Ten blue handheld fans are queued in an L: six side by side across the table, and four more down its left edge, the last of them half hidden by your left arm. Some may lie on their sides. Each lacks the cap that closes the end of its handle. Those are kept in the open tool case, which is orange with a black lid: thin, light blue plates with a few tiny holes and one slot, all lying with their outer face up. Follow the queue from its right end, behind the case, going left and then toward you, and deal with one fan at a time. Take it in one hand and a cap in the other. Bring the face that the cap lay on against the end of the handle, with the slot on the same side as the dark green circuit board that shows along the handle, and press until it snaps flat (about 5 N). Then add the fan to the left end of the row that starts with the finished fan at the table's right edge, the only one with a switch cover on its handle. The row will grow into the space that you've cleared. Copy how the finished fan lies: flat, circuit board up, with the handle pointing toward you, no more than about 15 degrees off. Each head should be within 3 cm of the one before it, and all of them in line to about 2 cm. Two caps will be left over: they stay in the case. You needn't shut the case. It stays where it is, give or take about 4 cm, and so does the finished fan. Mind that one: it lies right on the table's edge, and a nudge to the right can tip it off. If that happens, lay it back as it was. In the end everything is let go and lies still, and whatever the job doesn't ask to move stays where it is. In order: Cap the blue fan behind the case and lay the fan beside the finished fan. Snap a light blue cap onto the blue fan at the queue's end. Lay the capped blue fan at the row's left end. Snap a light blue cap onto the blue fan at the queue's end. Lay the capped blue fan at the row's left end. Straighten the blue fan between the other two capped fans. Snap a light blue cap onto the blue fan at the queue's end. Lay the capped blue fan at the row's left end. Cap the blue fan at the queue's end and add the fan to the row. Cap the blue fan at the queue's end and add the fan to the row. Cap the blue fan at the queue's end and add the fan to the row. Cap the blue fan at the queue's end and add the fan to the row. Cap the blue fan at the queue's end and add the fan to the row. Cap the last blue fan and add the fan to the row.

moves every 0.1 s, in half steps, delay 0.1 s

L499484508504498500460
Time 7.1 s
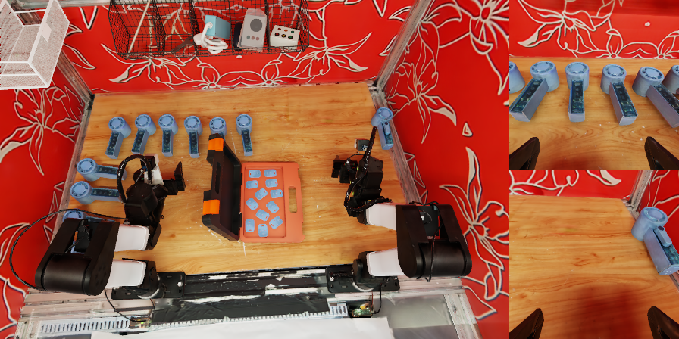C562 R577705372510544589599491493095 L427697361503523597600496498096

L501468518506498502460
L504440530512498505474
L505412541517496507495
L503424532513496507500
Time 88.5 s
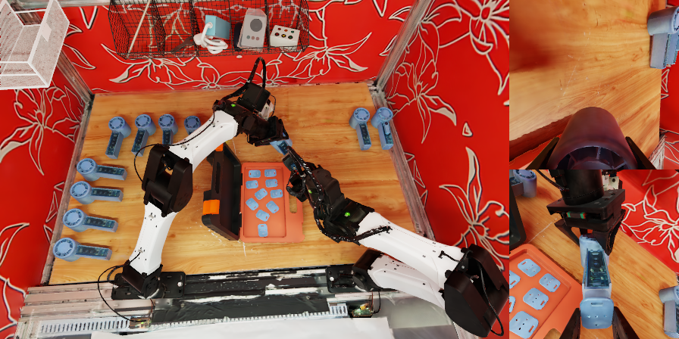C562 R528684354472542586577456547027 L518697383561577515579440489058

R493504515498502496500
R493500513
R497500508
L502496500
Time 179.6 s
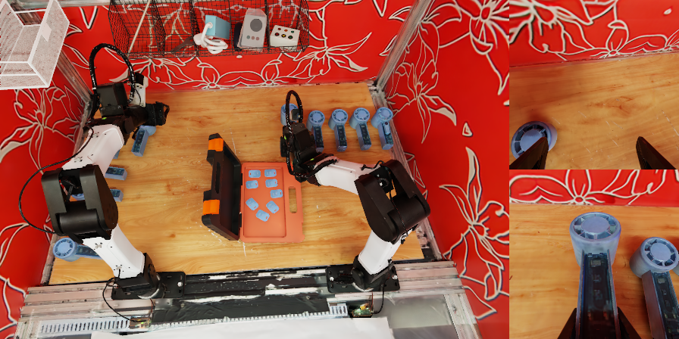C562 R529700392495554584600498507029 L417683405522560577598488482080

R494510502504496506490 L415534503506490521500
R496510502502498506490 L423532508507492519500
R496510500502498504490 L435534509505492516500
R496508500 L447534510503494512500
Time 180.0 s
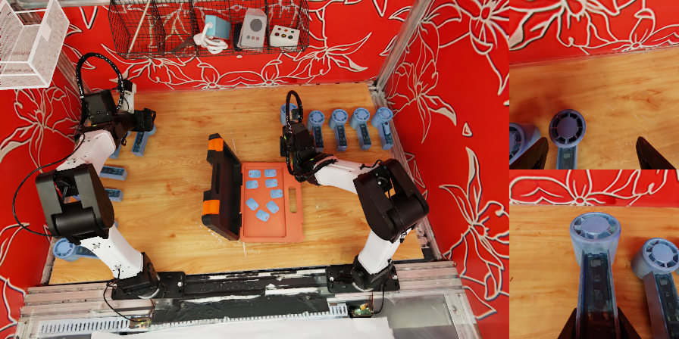C562 R528700392495553584600498507029 L406687403513561578599497485080

R496508500502498504490 L455538511501494510500
R496506500502498504490 L465538511499496508500
R496506500 L473542512498496506500
R498504498 L479542512496496504500
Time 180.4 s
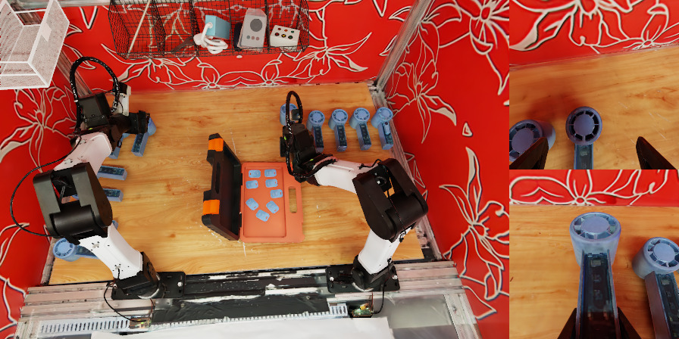C562 R528701392494553585600499507029 L401688403510560579599501487080

L481544513496496502500
L481546511496494502500
L481546511496494500500
L481546511496494500500
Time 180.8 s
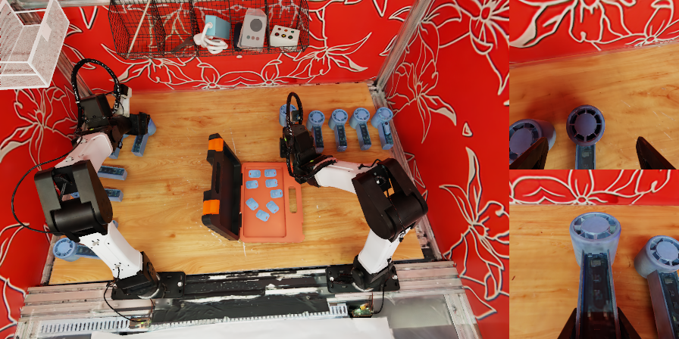C562 R528701392493553585600500508029 L400691403510561579599502486080

L481540511496494500500
L481534511498494500500
L483530509
L485528509
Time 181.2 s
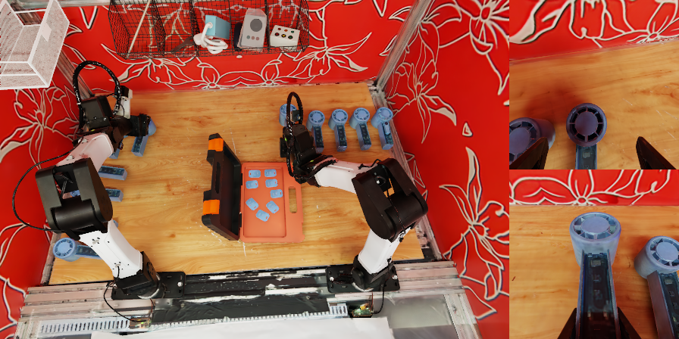C562 R528701392493553585600500508029 L400693403509562578599502487080

L485528509
L485528509
L487524507
L490512505
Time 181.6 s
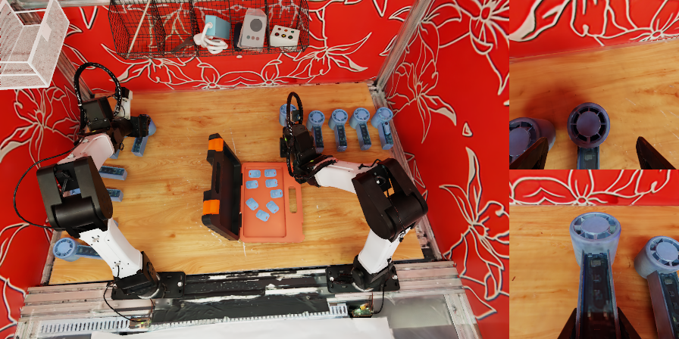C562 R528701392493553585600500508029 L399695404509562578599502488080

L496500504
L498496502
hold
hold
